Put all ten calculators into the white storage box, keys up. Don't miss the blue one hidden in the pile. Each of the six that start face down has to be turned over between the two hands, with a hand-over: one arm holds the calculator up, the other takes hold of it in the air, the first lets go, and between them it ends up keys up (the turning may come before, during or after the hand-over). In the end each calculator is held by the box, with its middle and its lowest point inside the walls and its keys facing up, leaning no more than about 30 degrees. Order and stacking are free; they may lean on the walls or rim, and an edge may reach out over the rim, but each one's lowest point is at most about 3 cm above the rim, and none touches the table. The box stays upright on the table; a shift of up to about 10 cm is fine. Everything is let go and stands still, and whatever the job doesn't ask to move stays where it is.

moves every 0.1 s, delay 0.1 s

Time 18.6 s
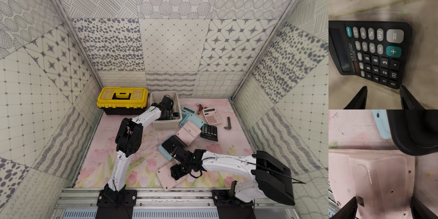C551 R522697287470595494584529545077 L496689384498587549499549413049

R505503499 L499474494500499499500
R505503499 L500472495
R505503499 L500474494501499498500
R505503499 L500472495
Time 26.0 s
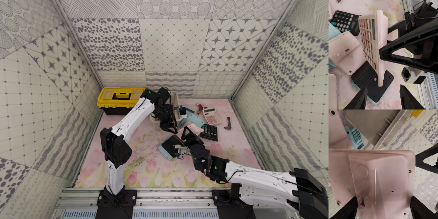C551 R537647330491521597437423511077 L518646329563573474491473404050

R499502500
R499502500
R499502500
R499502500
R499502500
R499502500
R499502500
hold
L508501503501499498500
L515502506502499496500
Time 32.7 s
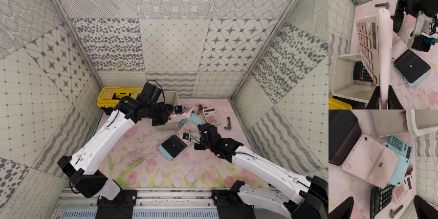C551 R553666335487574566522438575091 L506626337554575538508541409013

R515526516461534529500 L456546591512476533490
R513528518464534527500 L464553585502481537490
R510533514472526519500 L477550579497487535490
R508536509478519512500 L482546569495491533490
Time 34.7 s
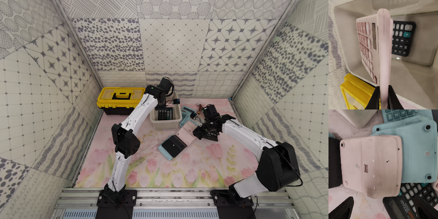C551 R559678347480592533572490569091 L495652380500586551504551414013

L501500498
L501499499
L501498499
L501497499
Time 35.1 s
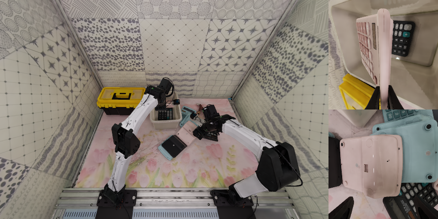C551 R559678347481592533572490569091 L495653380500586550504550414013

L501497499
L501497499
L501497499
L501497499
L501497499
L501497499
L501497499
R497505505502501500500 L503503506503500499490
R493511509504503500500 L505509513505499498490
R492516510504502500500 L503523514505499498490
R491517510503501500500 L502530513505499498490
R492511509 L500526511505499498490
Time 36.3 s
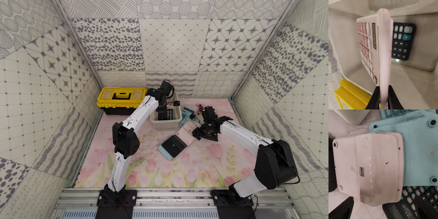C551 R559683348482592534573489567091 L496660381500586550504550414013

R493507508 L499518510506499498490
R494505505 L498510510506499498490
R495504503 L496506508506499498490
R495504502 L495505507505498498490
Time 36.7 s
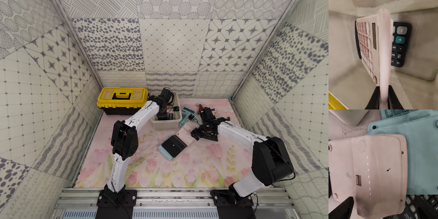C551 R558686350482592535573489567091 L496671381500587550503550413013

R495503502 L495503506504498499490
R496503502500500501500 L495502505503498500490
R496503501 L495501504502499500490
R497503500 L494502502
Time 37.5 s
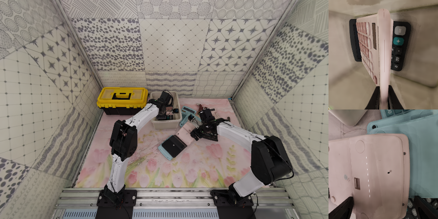C551 R557687350482592536574489567091 L496676381501586551504551414013

R498506498 L493502500
R498506499 L493502500
R498506498 L493502500
R498506498 L493502500
R498506498 L493502500
R498505498 L493502500
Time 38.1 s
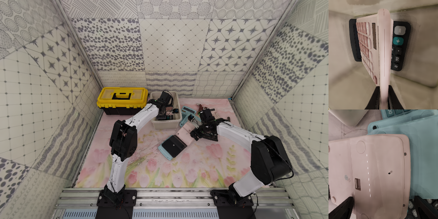C551 R557688350481591536573489567091 L496676381501586551504551414013

R499505498 L494502500
R499505498 L495502499
R500505498 L497501499
R500505498 L498501499
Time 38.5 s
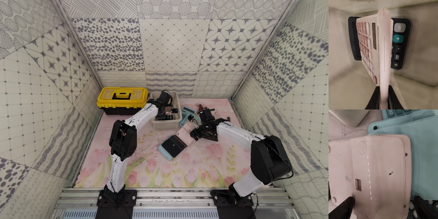C551 R557688350481591536573489567091 L494676381500586551504551414013

R500504498 L498501499
R500504498 L498501499
R500504498
R501504498
R501504498
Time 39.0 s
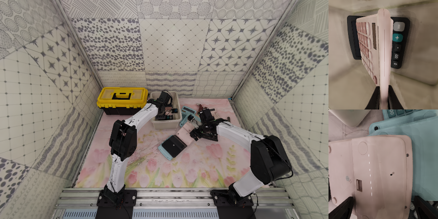C551 R556688350480591535573489567091 L494676381499586550504550414013

R501504498
R501504498
R501504498
R499503496 L500501501501500500538
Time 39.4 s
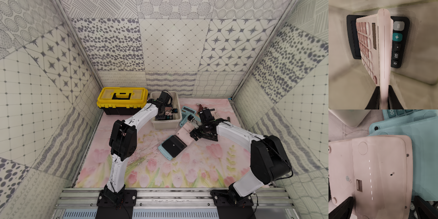C551 R556688350480591535573489567091 L494676381499586550505550414013

R498502495499501499500 L500501501501500500538
R496502493 L501501500500500500527
R495502492 L503502498
R498500495 L503495493499501500500
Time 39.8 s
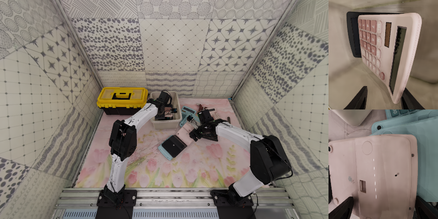C551 R555689349481592535573489568091 L493676381498586550505551414049

R500498498500500500500 L502489489
R502497499499500500491 L501480484498501501500
R503497500499500500491 L502471482498502500500
R504497501499500500483 L503462485
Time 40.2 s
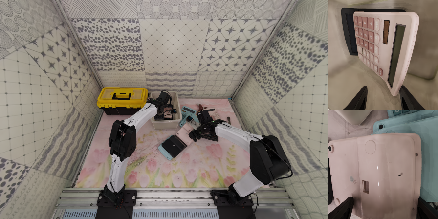C551 R555689349481592535573489567089 L491675379496588548505548412049

R504498500499500499486 L504460489
R505500499499500498488 L505466490
R507503498499500497493 L505477489
R507503497499500497477 L505484490
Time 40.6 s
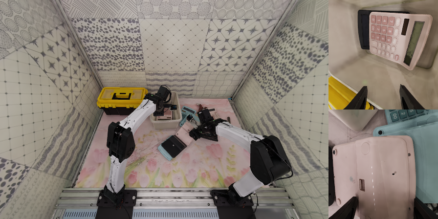C551 R554688350479591536573491567080 L491664378497587550506550413049

R507503497499500497477 L506487492499502500500
R508505496498500496479 L508488495
R509507496498500495481 L508492496
R509506496498500495481 L509492497500502499500
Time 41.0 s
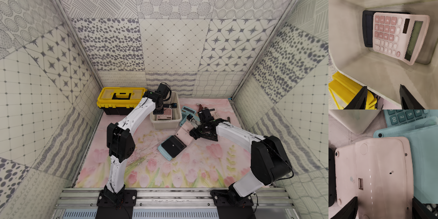C551 R554687350478590536574491567076 L491659377497587550506550414049

R509506496498500495482 L509495498
R509507496498500495490 L509499498499502500500
R509506496498500495490 L509501498
R509506496498500495490 L509507497
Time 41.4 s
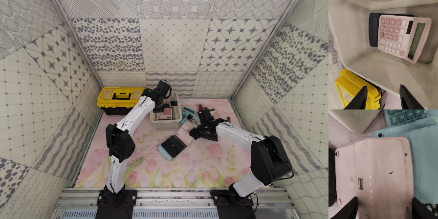C551 R554687350478590536574491567076 L491654378498585552507552415049

R508506496498500495490 L508510496498502501500
R509506496498500495490 L508510497498502500500
R509506496498500495490 L508510497498502500500
R509507496498500495490 L508510497498502500500
R509506496498500495490 L507510498498502500500
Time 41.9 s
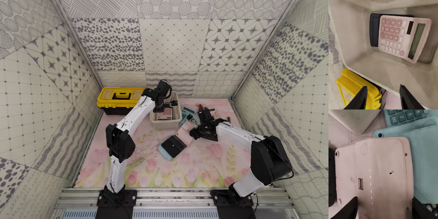C551 R554687350478590536574491567076 L491654378498585552507552415049

R509506496498500495490 L506509499
R508506496498500495490 L504506500
R509506496498500495490 L502505501
R509506496498500495490 L502504501
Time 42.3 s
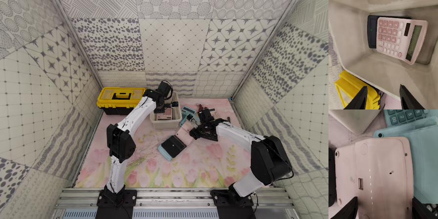C551 R554687350478590536574491567076 L493655377498586552506552415049

R509506496498500495490 L501504501
R509506496498500495490 L501503500
R509506496498500495490
R509506496498500495490
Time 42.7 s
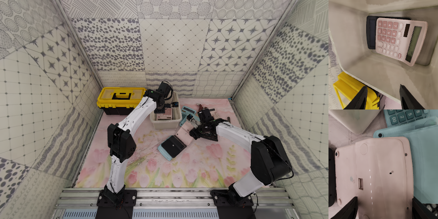C551 R554687350478590536574491567076 L493656377498586551505551414049

R509506496498500495490
R510498492496500495490 L501495492496500497500
R511490488495500494490 L502490485493499494500
R510474490498503497490 L506478475488498485500
R508458492501506501490 L510467468486496477500
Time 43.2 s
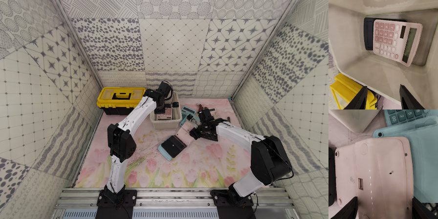C551 R554687350479591536574491567076 L494655375502588548507548412049

R500440487511511513490 L513461461482494469500
R492422484522516525490 L511460456479492465500
R483415481530518537490 L509455453477491464500
R475416482534517545490 L510448451477491463500
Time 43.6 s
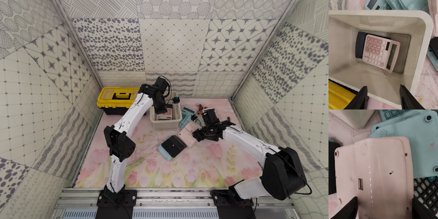C551 R558677342478588542581492558075 L499649367524591534523529407049

R470421492534515551490 L511439450478492462500
R468421499534514554490 L510436449477492462500
R468416509533512556490 L509434450476493463500
R468409513532511558490 L509433451476493463500
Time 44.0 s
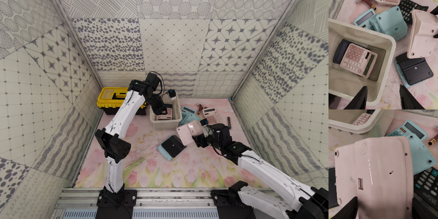C551 R553668334460563567589511544075 L502637356551584517537497407049

R470403518530509559490 L509433452475495464500
R472399517528507560490 L509434452475496465500
R474398516526504561490 L510442456476499468500
R477401514524502560490 L512450461479501472500
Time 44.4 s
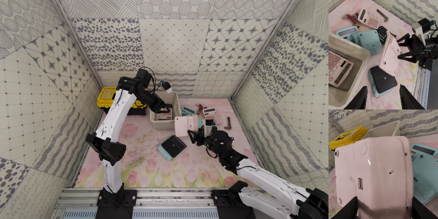C551 R544657337447530579582543538075 L505622346575566505538464415049

R480407509521499557490 L513467470484503480500
R483410504520497554490 L514480479490504486500
R488423500517496542490 L509486485496504491500
R491438498515496531490 L504485488499503493500
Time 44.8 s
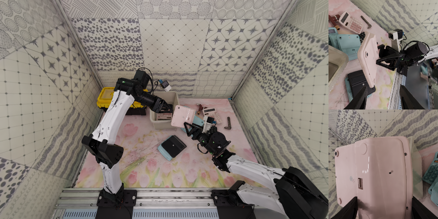C551 R535648342443502582559571539075 L509618340585553494530443423049

R497446496514497522490 L501482489502502494500
R500451495513498517490 L500482490503502495500
R501453494512499513490 L499483490503502496500
R502455494512499511490 L499482490503502496500
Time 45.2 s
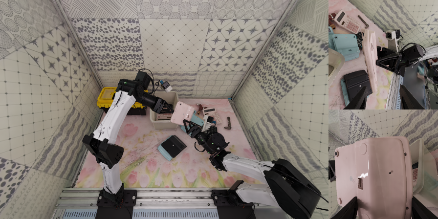C551 R533644343443492581548577541075 L510618340586551492528441424049

R502458494511499510490 L498484491503501497500
R502458494511499510490 L498486492503501498500
R502460495511499509490 L499491495
R501465495510499507490 L500497498
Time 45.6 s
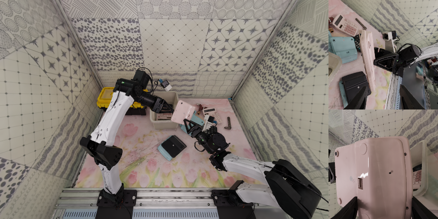C551 R534642343443489581546578542075 L510614338587549493526442423049

R500475498507499505490 L500502500
R499486499504499502490 L500504501
R499496500 L500504502
R499502500 L500504502
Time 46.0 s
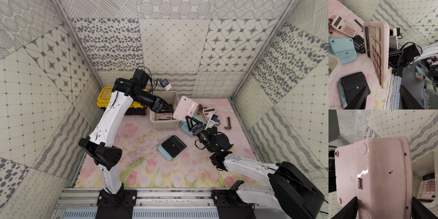C551 R534632342444478580540577550075 L510613337587548493525442422049

R499504501 L501504503
R499504501 L501503503
R499504501 L501503503
R499504501 L500503503
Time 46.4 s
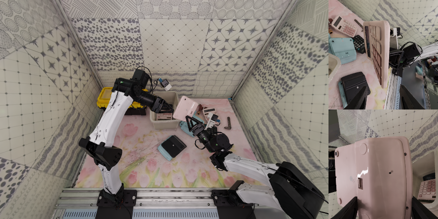C551 R534632342444477580540577550075 L510612337587548493525443422049

R499504501 L501504503
R499504501 L501504502
R500504501 L500504502
R500503501 L500503501
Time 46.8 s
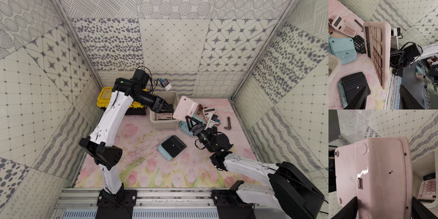C551 R534632342444478579540577550075 L510613337587548492525442422049

R500503501 L500502501
R500502501 L500502501
L500502501
L500502501
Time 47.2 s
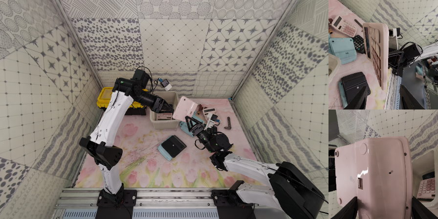C551 R534633342443479579540577550075 L510613337587548493525442422049

L500502501
L502502506503494504500
L503503511505489507500
L505501509508485510500
L504491505511483510500
L504482500513484508500
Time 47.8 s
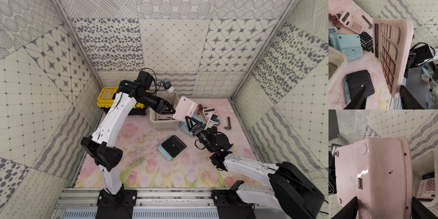C551 R534633342443479579541577550075 L512618339583556499536446424049

L504479500514484507500
L507487503510488504500
L508494505506492501500
L508498507504495499500
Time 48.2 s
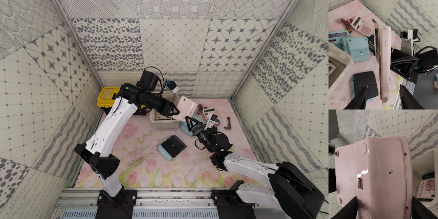C551 R534633342443479579541577550075 L515615337578562512546457422049

L505496505503496498500
L504494504503497498500
L504494502503498498500
L505495500502499498500
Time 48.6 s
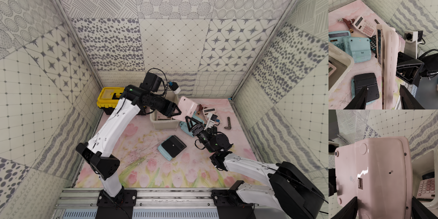C551 R534633342443479579541577550075 L518618339576563514549458423049

L505498499
L505499500
L503497500
L501492501503499498460
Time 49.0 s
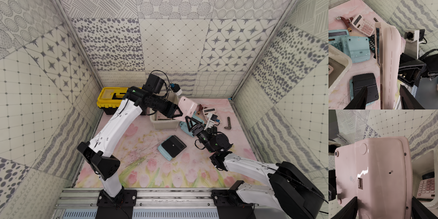C551 R534633342443479579541577550075 L520620338576564513548457424049

L499488501503499497460
L499488501503499498470
L498488502503498498485
L499488501504498498485
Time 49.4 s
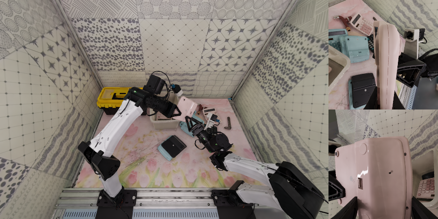C551 R534633342443479580541577549075 L520621338576563512548457424015

L498488502504498498486
L498489501504498498490
L498489502503498498490
L499490501503499498490
L500491501503499498490
R501503500 L500492502502499498490
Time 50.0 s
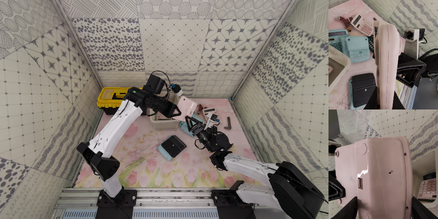C551 R533632342443478579540576550075 L520620337576563513549458424015

R501503500 L500492502502500498490
R500503500 L501493502
R500503500 L501494502
R500504500 L501494502
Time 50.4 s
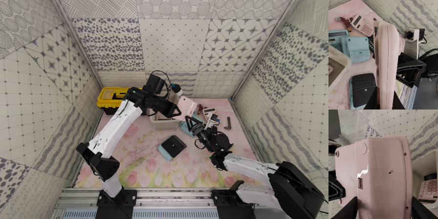C551 R533632342443477579540576551075 L520620337576563514549458423015

R501505500 L501495502
R501505500 L501495502
R501505500 L501496502
R500505500 L501496502
R500506500 L501496502
R500506500498500500517 L501496502
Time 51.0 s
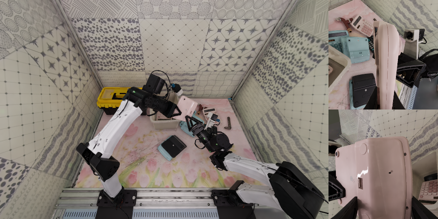C551 R534632342443477579540576551075 L520619337576563514549458423015

R500507500497500499517 L500497502
R504515492495499497514
R509522484494499495500 L501510494497501502490
R513534472492496487500 L501516491495502504490
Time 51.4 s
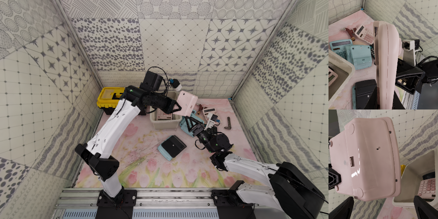C551 R534634341443480579541577549090 L520614341579558519548461422015

R513541465491494479500 L500516492497502505490
R507549469489488469500 L495518503504501509490
R502558476486484462500 L491522511512501512490
R496565484483480459500 L484529527522500521490
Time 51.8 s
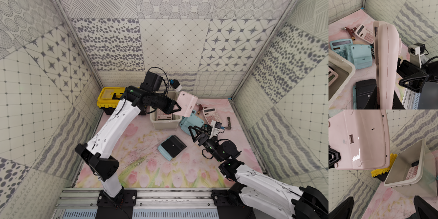C551 R540643331437495578552572546091 L520615341578559520549463421015

R492565486480476459500 L478535539530500528490
R492555486480472462500 L475536549535501534490
R495551486479470465500 L474540556536501538490
R499550483476468468500 L473543561535501542490
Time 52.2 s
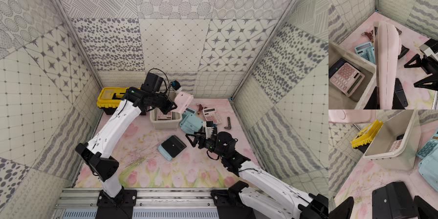C551 R540660330430535562569558544091 L515620350565566538552497415015

R503548480474467471500 L472547564533500544490
R506542479473467475500 L471547565531500546490
R508536479473466478500 L470543564530499547490
R504533483474467483500 L470538563529498548490
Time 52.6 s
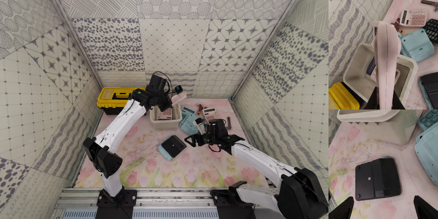C551 R541672330433565535573549548091 L509627364545569557545538419015

R499532486475468488500 L469535561529497548490
R493529488481475494500 L471539556524496545490
R488524491486482498500 L474543552520495543490
R490511490492489501500 L481547539512495533490
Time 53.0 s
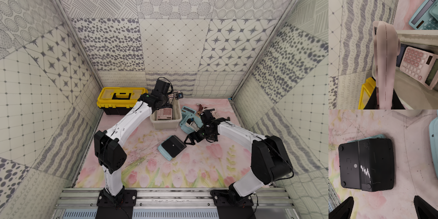C551 R541685331442581497567549556091 L502637382517561577518575436015

R492500494496493503500 L486550527505495524490
R492494494498495504500 L488538515501495516490
R492493495498496504500 L490525509500496510490
R492493495498497504500 L491516506500496508490
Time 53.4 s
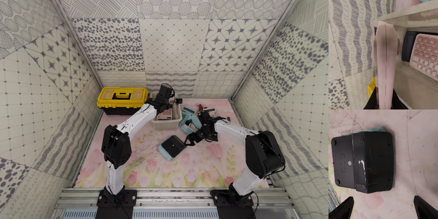C551 R541688330443582492565550557091 L500647390505558581503581442015

R492494495498497504500 L491516504499496507490
R494495496498497503500 L491518502498496507490
R496497497498498502500 L491518502498496506490
R498499498 L492518502498496506490
